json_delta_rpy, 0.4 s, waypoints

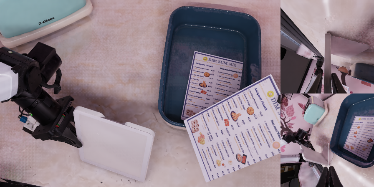R 264 -256 256, 35 81 -47, 29 -57 -77, 0. L 159 140 94, -32 -64 -70, 94 -15 -29, 14. Camera 8 -28 808, 37 7 -93, 18 -98 0

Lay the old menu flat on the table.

{"right": {"position": {"x": -17.2, "y": -10.3, "z": -29.0}, "rotation": {"roll": -0.4, "pitch": 3.6, "yaw": -1.8}}, "left": {"position": {"x": 0.1, "y": 2.6, "z": -1.8}, "rotation": {"roll": 1.3, "pitch": -0.1, "yaw": -0.2}, "grip": 0.00}}
